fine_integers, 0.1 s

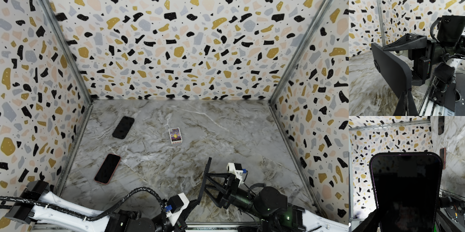R 114 -58 261, 48 88 -1, -8 4 -100, 74. L 46 -7 264, 53 -84 -6, -84 -53 6, 0. Camera -138 62 889, 65 -1 -76, 0 -100 1
11416,-5807,26108,-15186,4579,-3195,7374,4588,-725,26427,16795,-8649,15286,0

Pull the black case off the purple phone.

11132,-5697,26186,-15311,4318,-2961,5830,4519,-657,26497,16780,-8560,15317,2400
